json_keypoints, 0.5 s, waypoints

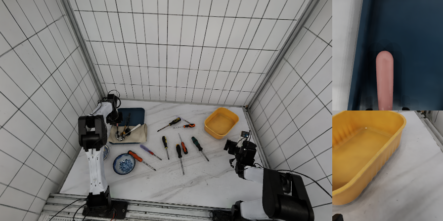R 371 -367 86, 88 -18 -45, -20 -98 0, 92. L 495 394 23, 21 8 -97, 32 -95 0, 26. Camera -107 21 857, 67 4 -74, 8 -100 2
{"right": {"points": [265.9, -345.5, 139.6, 382.4, -312.5, 86.1, 359.7, -421.9, 86.0]}, "left": {"points": [469.8, 385.1, 140.4, 502.6, 372.3, 23.3, 487.6, 416.1, 23.5]}}

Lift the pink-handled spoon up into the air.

{"right": {"points": [265.9, -345.5, 139.7, 382.4, -312.5, 86.2, 359.7, -422.0, 86.1]}, "left": {"points": [468.4, 383.9, 131.2, 500.9, 372.2, 14.0, 485.5, 415.4, 14.4]}}
